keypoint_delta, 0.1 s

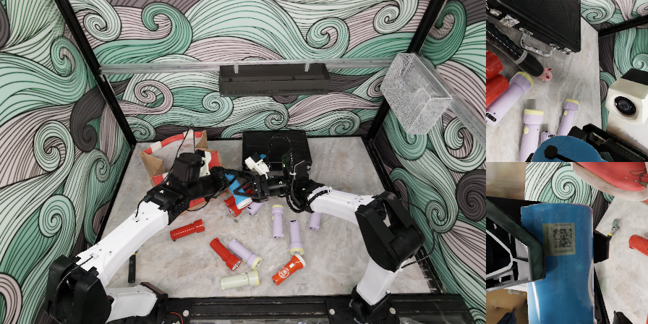R -30 652 440, -98 10 -15, 3 92 39, 62. L -53 635 481, 67 48 57, 58 -81 0, 38. Camera 879, -2 75 66, 100 3 0

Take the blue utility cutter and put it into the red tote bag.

R524497503500498499501507502 L479493490488519500511486499
